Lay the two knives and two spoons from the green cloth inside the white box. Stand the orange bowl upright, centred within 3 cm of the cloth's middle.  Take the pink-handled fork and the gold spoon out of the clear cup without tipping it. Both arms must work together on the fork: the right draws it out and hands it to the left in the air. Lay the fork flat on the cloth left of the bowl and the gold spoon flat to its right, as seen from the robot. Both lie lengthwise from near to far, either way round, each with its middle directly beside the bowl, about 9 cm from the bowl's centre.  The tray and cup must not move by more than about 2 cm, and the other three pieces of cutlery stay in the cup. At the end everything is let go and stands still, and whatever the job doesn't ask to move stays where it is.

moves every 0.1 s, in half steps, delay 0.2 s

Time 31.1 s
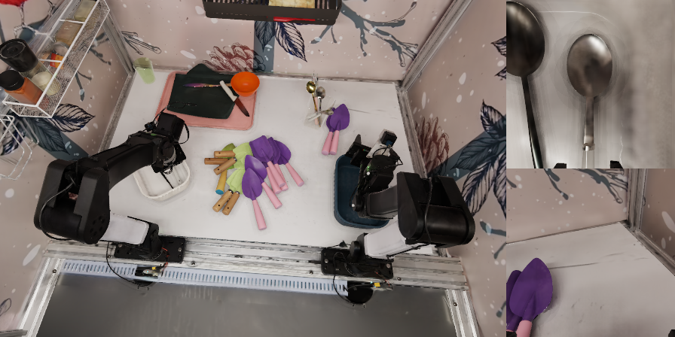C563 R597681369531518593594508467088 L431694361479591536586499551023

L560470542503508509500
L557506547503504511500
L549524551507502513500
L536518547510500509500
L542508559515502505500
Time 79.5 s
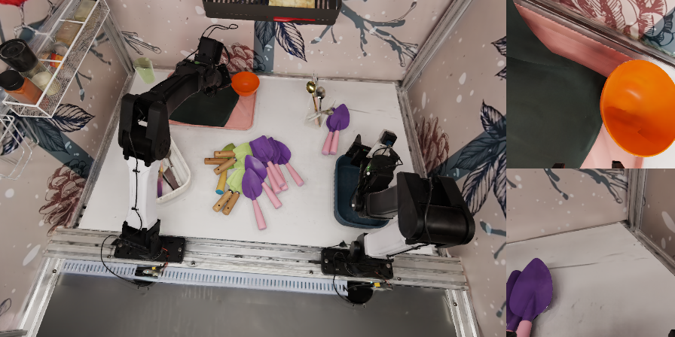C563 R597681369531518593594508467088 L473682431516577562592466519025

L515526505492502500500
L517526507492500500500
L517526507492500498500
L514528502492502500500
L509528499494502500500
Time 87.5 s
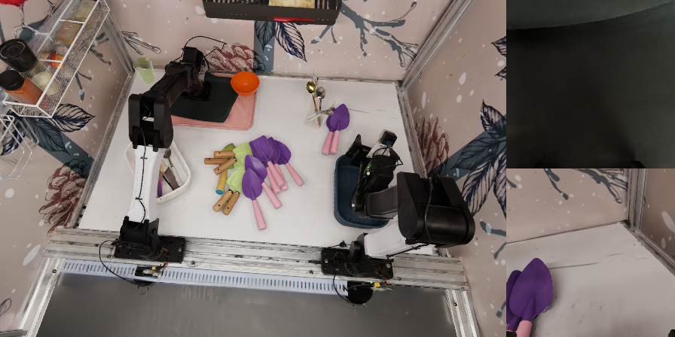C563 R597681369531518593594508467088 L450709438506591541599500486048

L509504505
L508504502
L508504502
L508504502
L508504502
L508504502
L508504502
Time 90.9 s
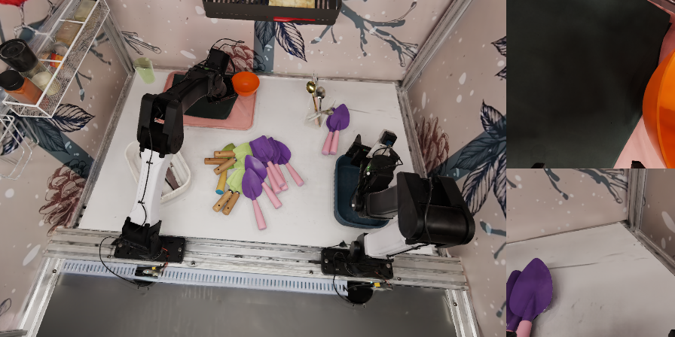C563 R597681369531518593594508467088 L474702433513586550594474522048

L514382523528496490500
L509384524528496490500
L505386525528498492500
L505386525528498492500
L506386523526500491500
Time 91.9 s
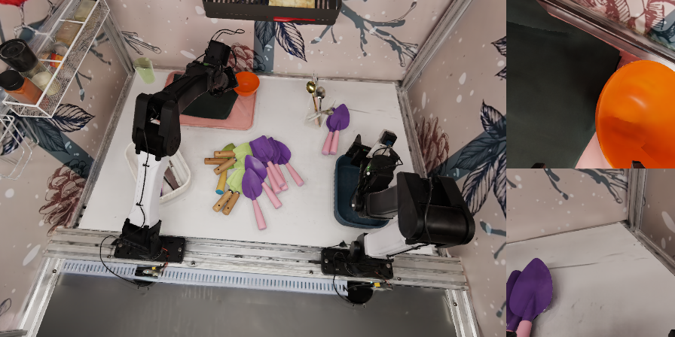C563 R597681369531518593594508467088 L477687436516577561592465520048

L501506498
L503506499
L503506499
L501506498
L501506498
L501506498
L501506498
L501506498
L501506498
L498506499
L498506499
L498504499
L498504499
L498504499
L500504500
L502516513498500499489
L505528525498500499489
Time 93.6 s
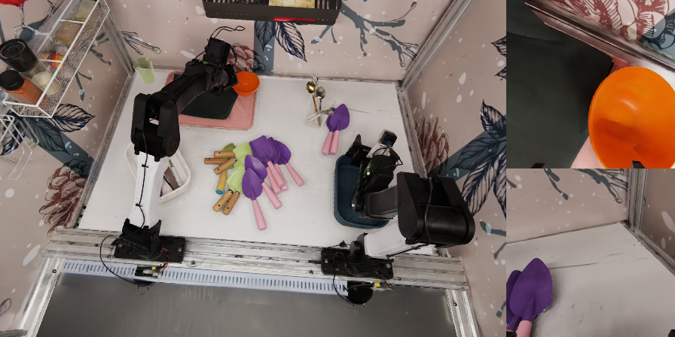C563 R597681369531518593594508467088 L477687436515577562592466520048

L509542538498500499493
L511558537
L508558528
L506552521
L503540518
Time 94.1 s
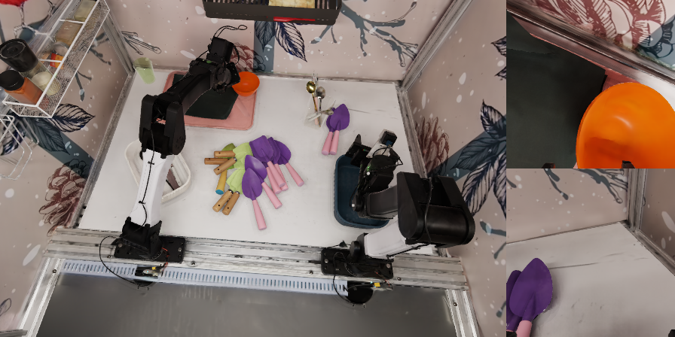C563 R597681369531518593594508467088 L480692442516577562592465520037

L503532518
L500530513
L499532510
L498532508
L497534510
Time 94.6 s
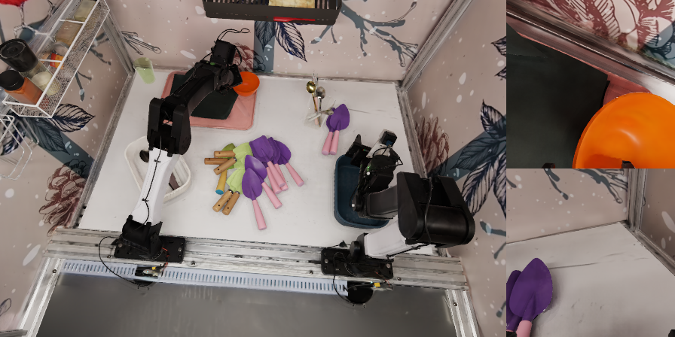C563 R597681369531518593594508467088 L481695445516577562592466519037

L498534508
L497536510
L496530507
L494524505
L495518503
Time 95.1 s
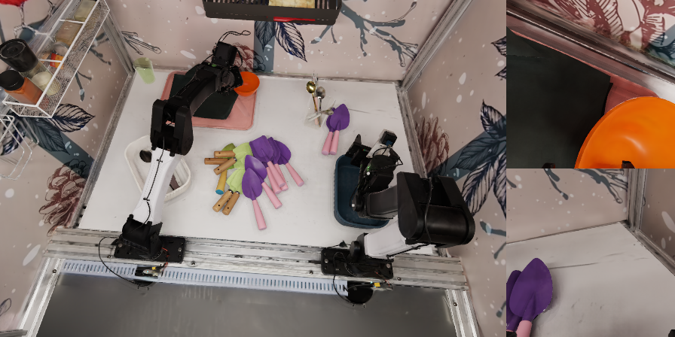C563 R597681369531518593594508467088 L482699447516577562592466519037

L495516503
L495516503
L495516503
L495516503
L496512501
L498506499
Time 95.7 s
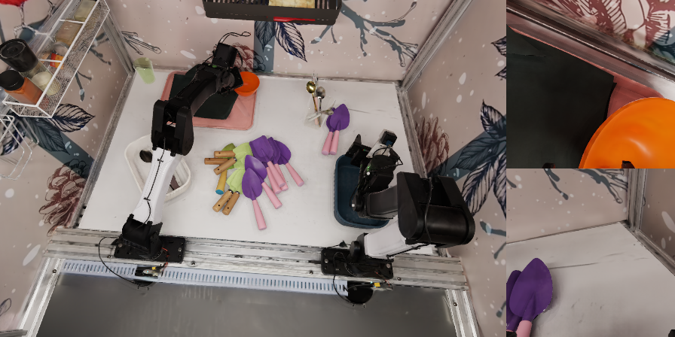C563 R597681369531518593594508467088 L481700447515578561592466520037

hold
L504500499
L504500499
hold
hold
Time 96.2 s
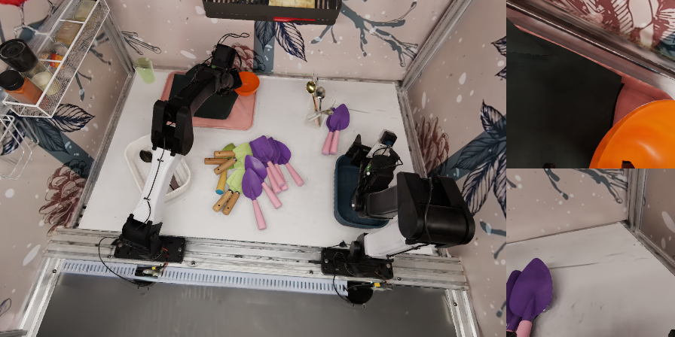C563 R597681369531518593594508467088 L480701447516578561592466520037

hold
L502500501502500501464
L502500501502500501464
L502500501500500500486
L499504496
L497504495
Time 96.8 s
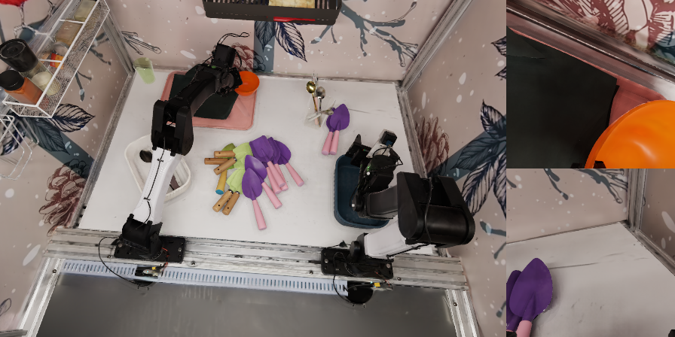C563 R597681369531518593594508467088 L481701447516577562592465519005

L497504495
L497504495
L499504496
L497504495
L497504495
L497504497
L497504497
L497504497
L497504495
L497504495
L497504497
L497504497
L497502497
L497502497
L497502497
hold
R483492507498498499460 L498482493
R468484515495498496460 L495462488
R445472527491498495468 L493440483
R437464535490498493489 L489420480
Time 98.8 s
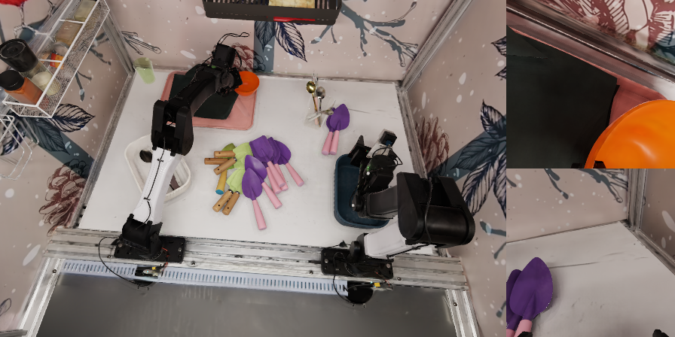C563 R595681369530519593594507468048 L481701447516578561592465520005

R450476526485502493494 L493414487507502498496
R456490522480504492500 L482404492512502495496
R452492521478506491500 L468396501517502493496
R447486523480504492500 L460390506522502490496
R444478526482504490500 L445392516525502487496
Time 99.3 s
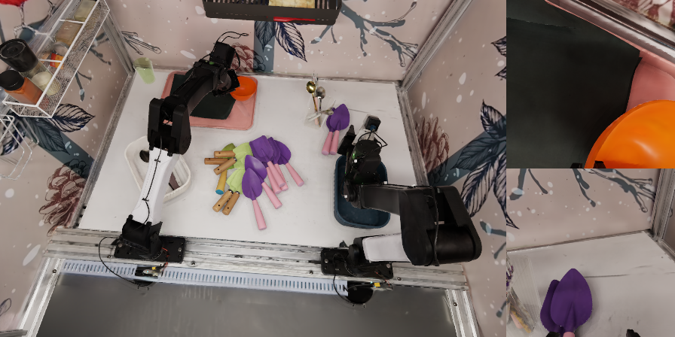C563 R582673376526521594596503473038 L476699438511585552593473524005

R446476525480504490500 L435402520528502486496
R447478523482504490500 L442412526529504486496
R444482525480504490500 L444418526529506486496
R442490526478504489500 L447416528532506485496
R444494525476504490500 L452414527532508485496
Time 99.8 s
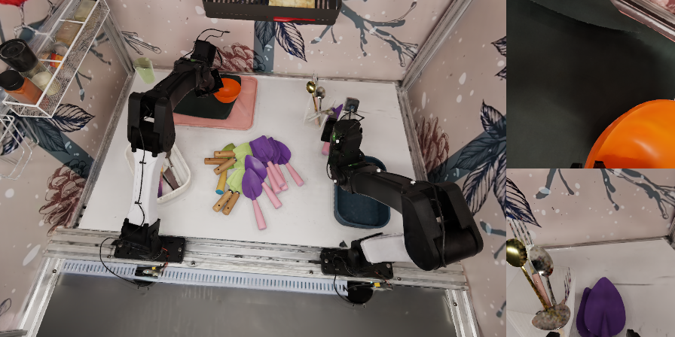C563 R567664383524525594597496476038 L460696434508586550593475527005

R445490527478502489500 L447410528532508485496
R445488527478502489500 L442408530534508485496
R447490528478502489500 L447412528533508487496
R449494536476500488500 L446426531531508489496
R454496546475500486500 L449436536533510489496
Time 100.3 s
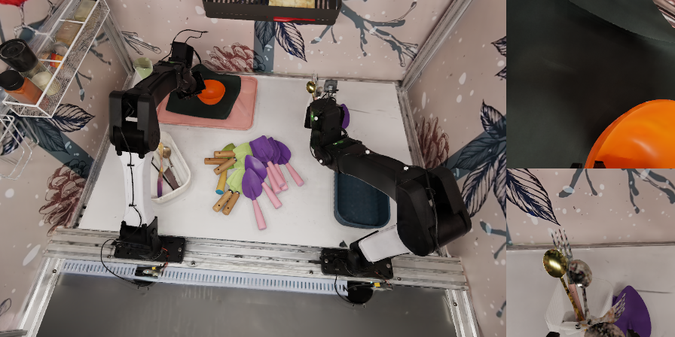C563 R554659391523533591597490479038 L445695431510586550592473528005

R469504540477500487500 L465440539531510489496
R483516547477500487500 L483456549530508491496
R495526549477498487500 L504460562532508491496
R501524542481498488500 L516462564532510491496
R509524538483496488500 L518476564528508490496
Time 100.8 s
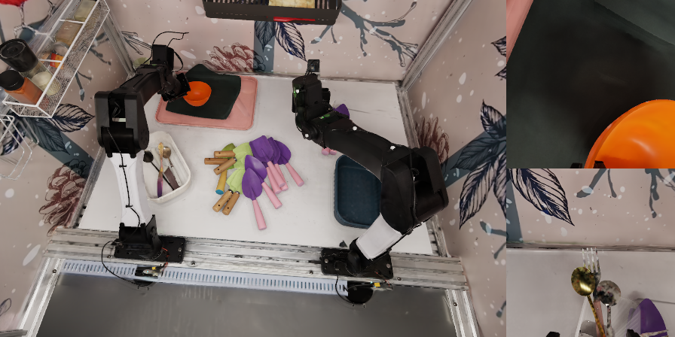C563 R546656401524541588597483482038 L435697432510585552592472528005

R513522533484494491500 L518486564526508491496
R510516537486494491500 L516484564526506491496
R504514526490494493500 L516476557526506491496
R500514521490494493500 L514478550523506493496
R500514519491494495500 L513480546521506494496
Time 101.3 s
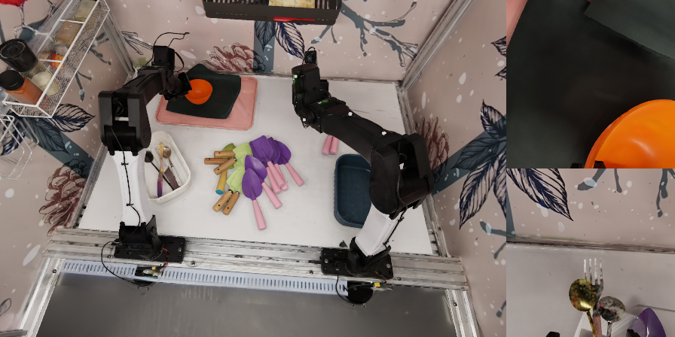C563 R549659409525545586596478484038 L436699436512583555592470525005

R500512521491496495500 L512484543519506493496
R504512520491496495500 L512486542519504493496
R503512516493498496500 L511486539517504493496
R502512515493496496500 L511490539516504495496
R503512518493498496500 L510494541516504495496
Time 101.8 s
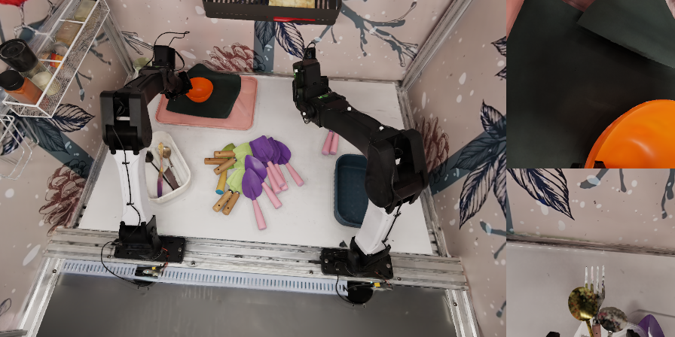C563 R549660412524547585596476486038 L436699438513582556592469524005

R503510518493498496500 L509496538514504494496
R502508513495498496500 L510496535514504494496
R500510506495498496500 L509496530514504494496
R499508504495498496500 L509494526512504495496
R499508504495498496500 L509494526512504495496
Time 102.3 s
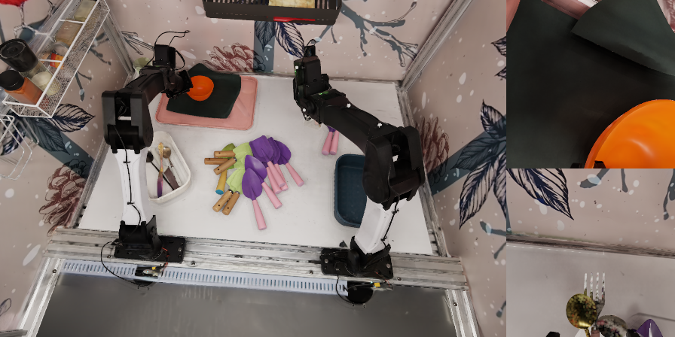C563 R550661414524548584596475487038 L436699440514581557592468523005

R499508504 L509494526512504495496
R499508504 L507494523512504495496
R499506502 L505494518509502497496
L502494513507500498496
L500494508
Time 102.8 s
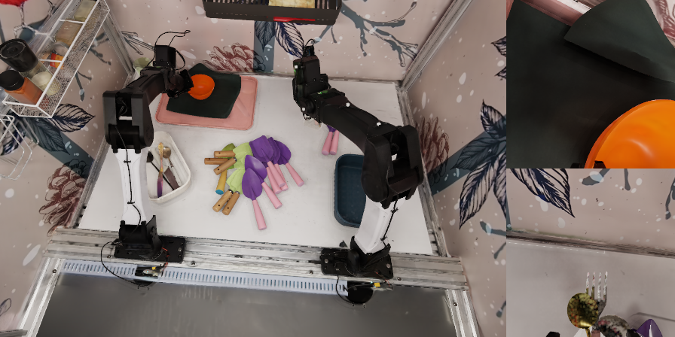C563 R549662414524550583596473488038 L437700442516579560592466521005

L499494504
L499494502
L499494502
L497494501
L499494502
L499494502
L499494502
L499494502
L499494502
L499494502
L500496500
L500494500
L500496500
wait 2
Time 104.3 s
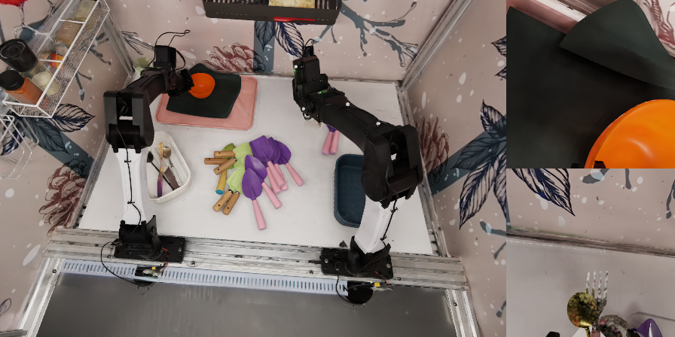C563 R549662414524550583596473488038 L437700443516577561591465520005

hold
L500496500500500500522
L500496500500500500522
L500496500500500500516
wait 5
L496478486
L493458475
L490434459
L487408454
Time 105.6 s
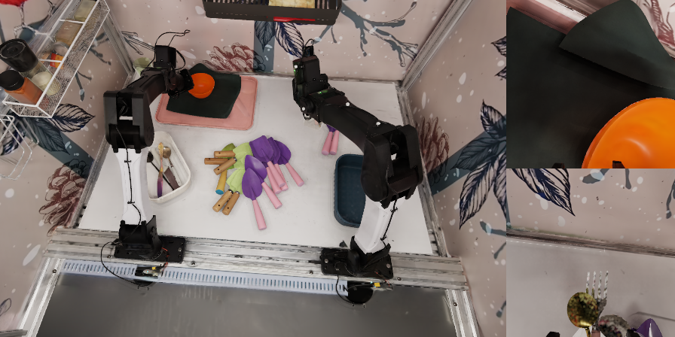C563 R549662414524550583596473488038 L437700442516578560591465521026

L484394451
L485400447
L489416440499502502500
L493428435
L495452448496504501500
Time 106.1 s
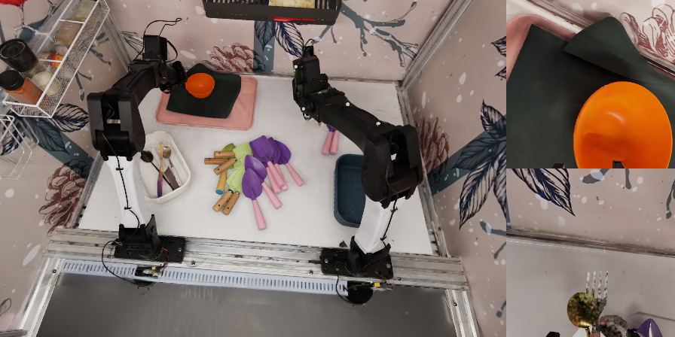C563 R549662414524550583596473488038 L435681435515576563591464521026

L513464443503506505500
L533474435510508509500
L550474428515510513500
L544462459519510512500
L552458474527508513500
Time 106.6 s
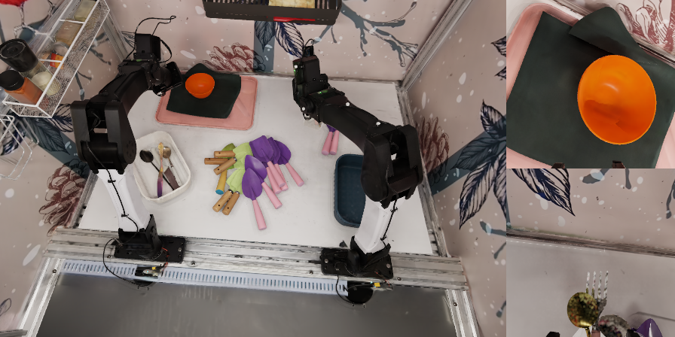C563 R549662414524550583596473488038 L437676421515577562592466520026

L552470474531506516500
L559486460530506518500
L548482473527506515500
L551472478533504515500
L551468476535504515500
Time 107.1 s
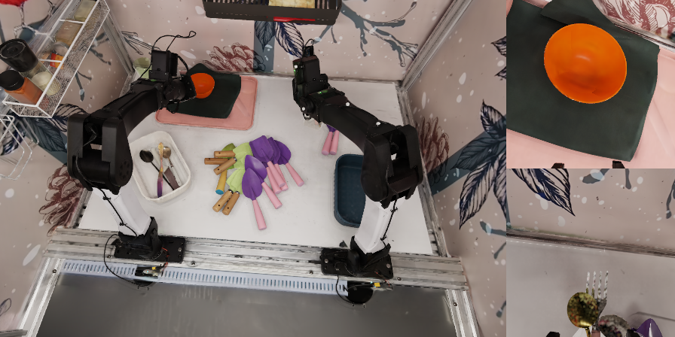C563 R549662414524550583596473488038 L450675412515571569596472509026

L556474463536504518500
L548470475531504516500
R505502504499498502500 L547468477533502515500
R508504509 L549470476535502515500
R511506512499496504500 L554476462536502518500
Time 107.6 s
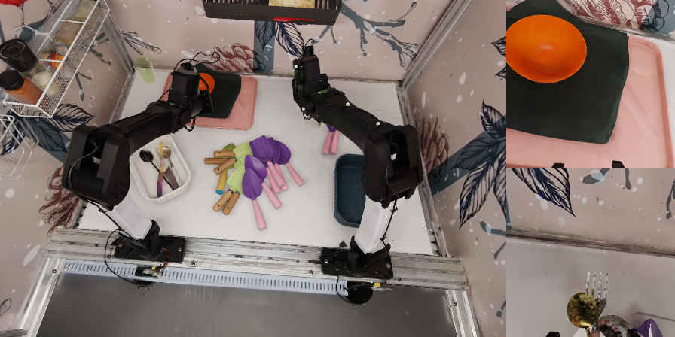C563 R549662414524550583596473488038 L462674404514561578598479499026

R507506511 L545476470531502514500
R506510514499494504500 L544470474531500514500
R504512520499492502500 L544468472534500513500
R507514525499492502500 L554472460537500516500
R504512520497494501500 L544476466529500513500
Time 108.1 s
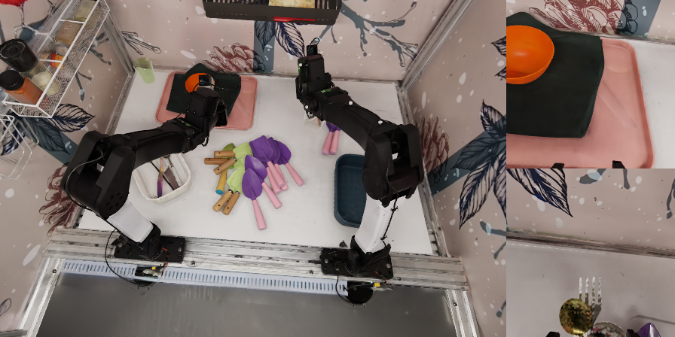C563 R552663417522550584596475489038 L473674397512550586599488493026

R501510517499494502500 L541472469532500512500
R499508516 L543472469534498513500
R498512518 L550480459535500515500
R501512517 L544486466527500513500
R500512515 L542494467525498514500
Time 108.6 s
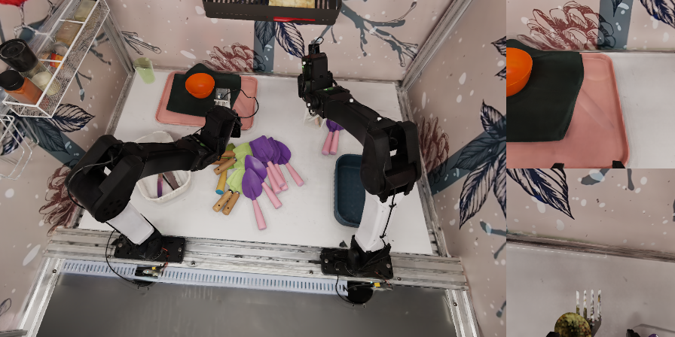C563 R553665420520551584597476491038 L486672388514536592599498485026

R500508513 L542498465526498517500
R500506515 L554502456528498519500
R500506513 L543504463522500515500
R500510513 L540500464525498514500
R502512515 L541496463527498515500
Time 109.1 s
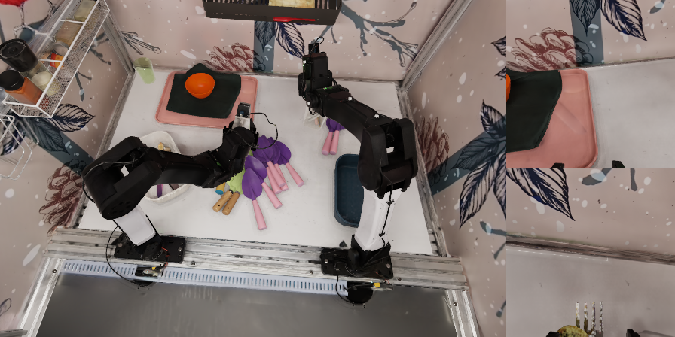C563 R554666423520551584597476491038 L499672379518523596598509480026

R502512515 L544498459527498515500
R503512518 L550500453524500516500
R502512515 L544494461525498514500
R501510517 L537492470524498512500
R500510515 L533488475520498508500
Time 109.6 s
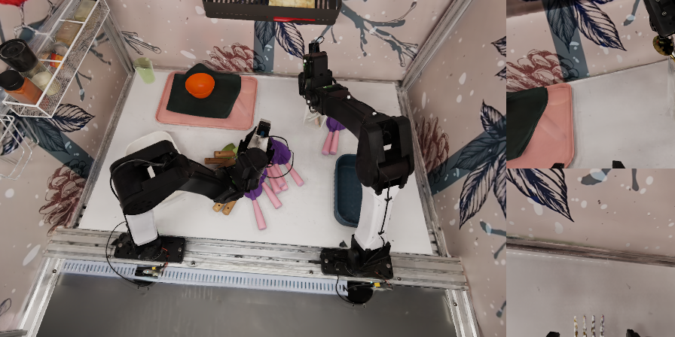C563 R555668426520551584597476491038 L509672371519511597596520479026

R500510513 L527484479517498505500
R501508511 L525484481515498505500
R500508508 L522490484513498504500
R498506506 L514498490509498505500
R498506506 L513500492507498504500
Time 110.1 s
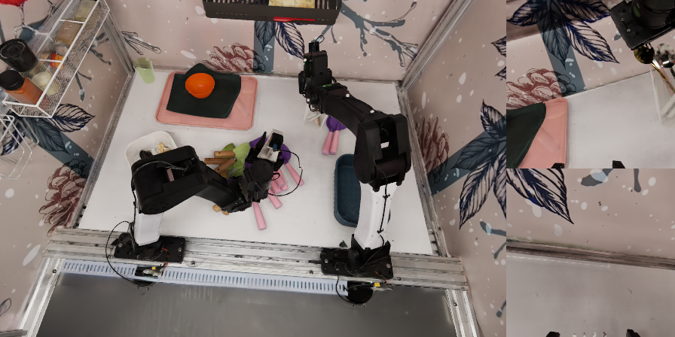C563 R555669428520551584597476491038 L515671366520502598594526480026

R498508506 L514500490507498504500
R500508506 L519502487507500504500
R500508506 L519506485506502506500
R500506506 L516504488505500506500
R499506504 L511502493
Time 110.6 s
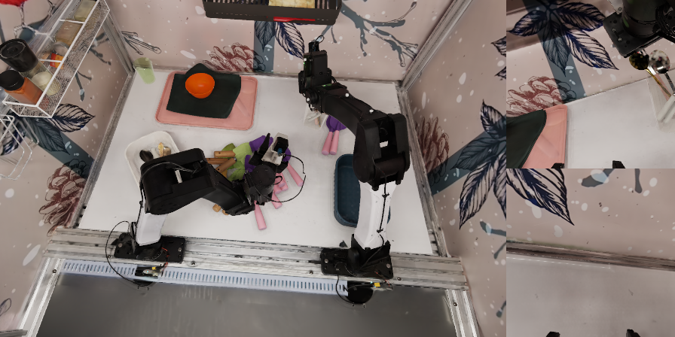C563 R555670429520551584597476491038 L517671365520499598594529481026

R499504502 L508502494
R499506502 L506506495
R499506502 L506508495
R499506502 L506508495
R497504501 L506510495
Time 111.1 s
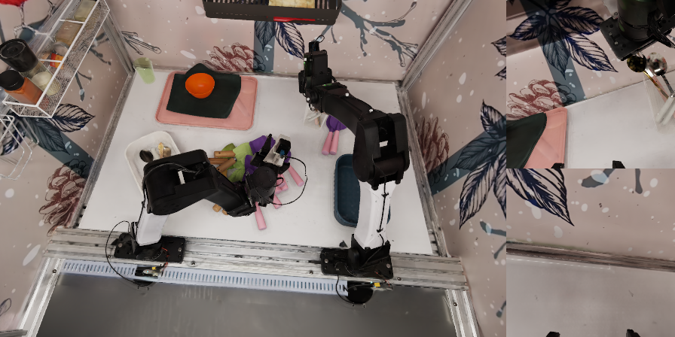C563 R555670429520551584597476491038 L517670364520498598594529482026

L505508497
L503504499
hold
hold
hold
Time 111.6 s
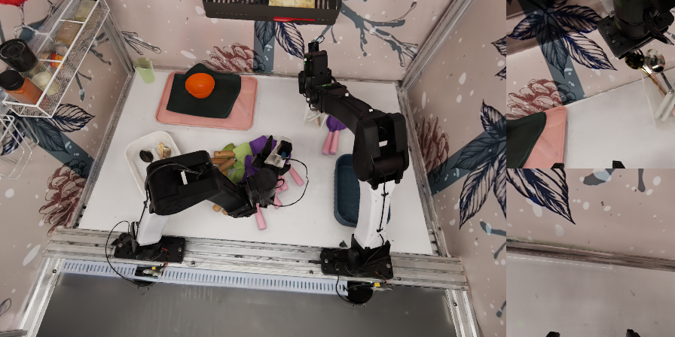C563 R555671429519551584597476492038 L518671364520498598593531482026

hold
hold
R501500498500500500462
R501500498500500500462
R500500500500500500481
R501500498498500499481
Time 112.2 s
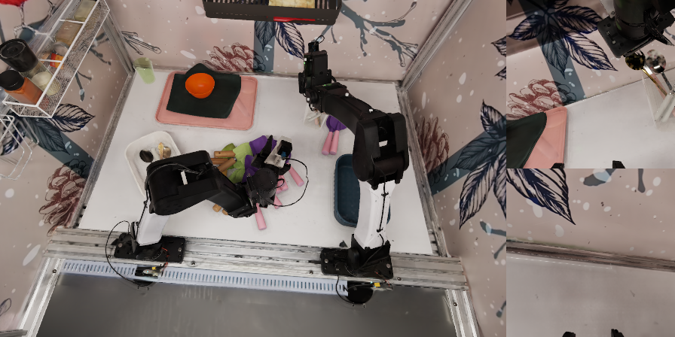C563 R555671429519551584597476492020 L518671364520498598593530482026

R501500498498500499481
hold
hold
hold
hold
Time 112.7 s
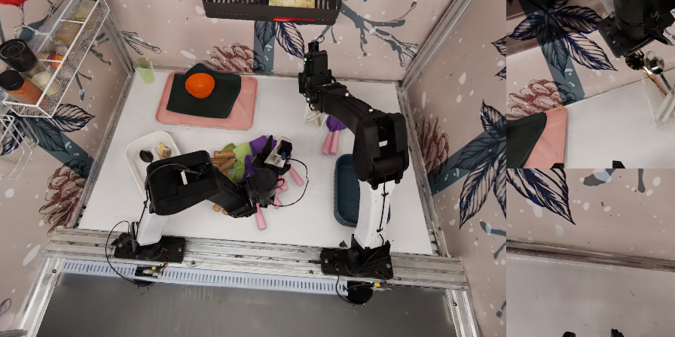C563 R555670429519551584597476492020 L518671364520498598593530482026

hold
hold
hold
hold
R502480501504500501490 L500502500500500500515
R501458503508500502490 L500500500500500500515
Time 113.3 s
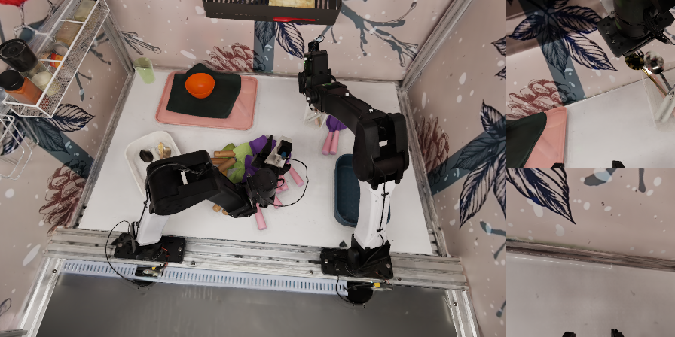C563 R555670429519551584597476493020 L518671364520498598593530482026

R498430508517500505490 L500500500500500500508
R496406511525500508490
R497386510532500512490
R498366508538500514490
R499346502543500516490
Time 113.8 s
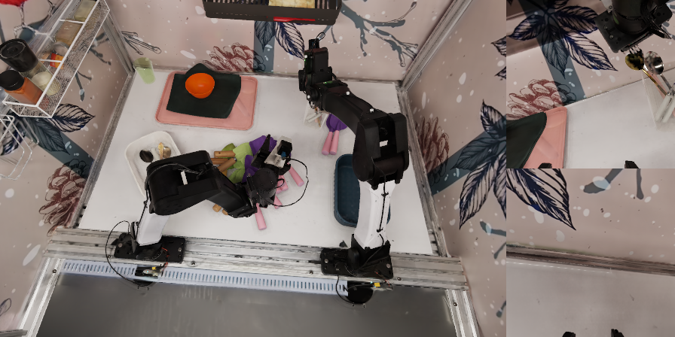C563 R555667430519549585597477492020 L518671364520498598593530482040

R501336498547500517490
R503336490547500519490
R505346483545500518490
R505356483537500516490
R505364483531500514490
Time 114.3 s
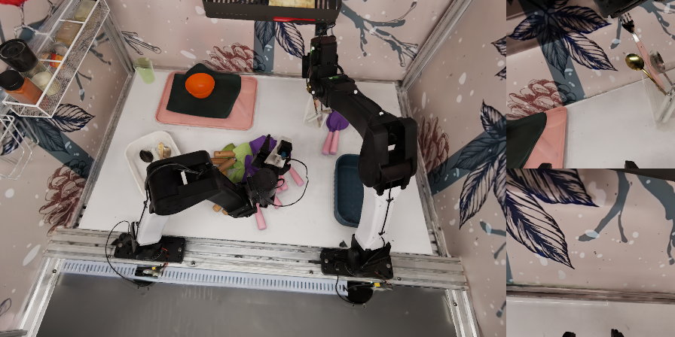C563 R554647431516533593598485489020 L518671364520498598593530482040

R504384487524500512490
R491406462512500516490
R477426432500500519490
R472444416492500520490
R460464406487500523490
